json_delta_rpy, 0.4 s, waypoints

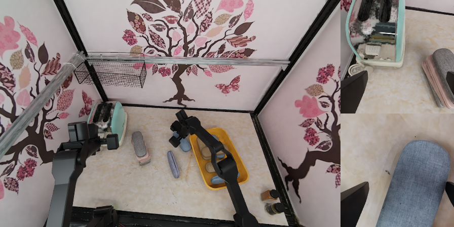R 463 -6 42, 20 26 -94, 78 -62 0, 85. L 285 353 291, 70 12 -70, 16 -99 0, 86. Camera -43 18 885, 64 4 -77, 6 -100 0

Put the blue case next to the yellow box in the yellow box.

{"right": {"position": {"x": -31.3, "y": 36.8, "z": -2.7}, "rotation": {"roll": -0.1, "pitch": 0.3, "yaw": 11.1}}, "left": {"position": {"x": 0.0, "y": 0.1, "z": 0.0}}}
